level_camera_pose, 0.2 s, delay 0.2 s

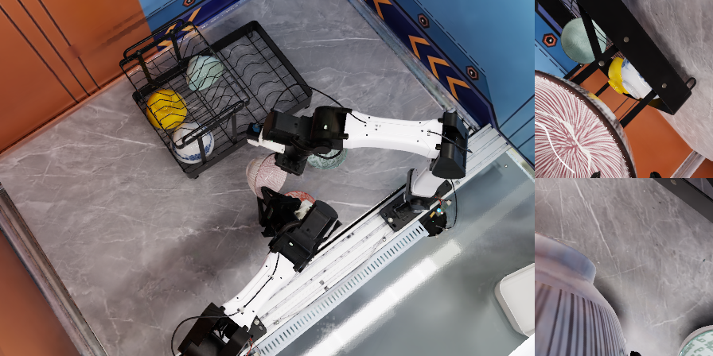R 29 1233 407, -34 94 3, 32 9 94, 10. L -12 1248 326, -47 45 76, -35 69 -63, 26. Camera 1426, 0 96 28, 100 0 0
R507808352466594503532509594010 L497812331453545576465569437026

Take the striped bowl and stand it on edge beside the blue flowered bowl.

R506807356460591509533506594000 L500810325453547574469570436030
